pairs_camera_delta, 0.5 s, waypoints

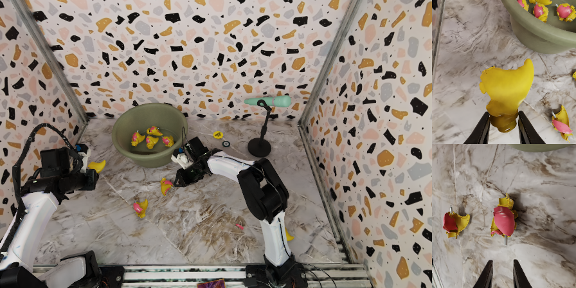R -151 158 924, -65 50 57, 60 -13 79, 22. L -443 117 813, -3 2 100, 100 2 3, 31. Camera 876, 3 -65 -76

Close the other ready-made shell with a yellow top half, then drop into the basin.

R: position x=-18 y=+25 z=+23 rotation rx=+1.2 ry=-1.8 rz=-0.9 grip=+1 | L: position x=+0 y=+0 z=+0 rotation rx=+0.1 ry=+0.0 rz=+0.0 grip=-31
